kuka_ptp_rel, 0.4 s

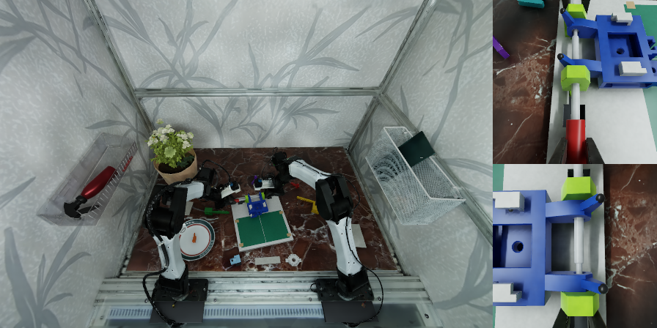R joints 24 134 106 -56 -29 -77, 400 -39 40, -11 49 -87, 98 20 -1, 16. L joints -10 112 63 -20 41 59, 365 122 44, 13 -72 -69, -98 -21 3, 16. Camera -125 54 902, 64 0 -77, 0 -100 -1

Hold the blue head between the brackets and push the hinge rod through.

R: GRIP(14.7)
L: PTP_REL {A1 -0.64, A2 0.31, A3 -0.10, A4 1.35, A5 -0.16, A6 -1.57}
L: GRIP(0.0)
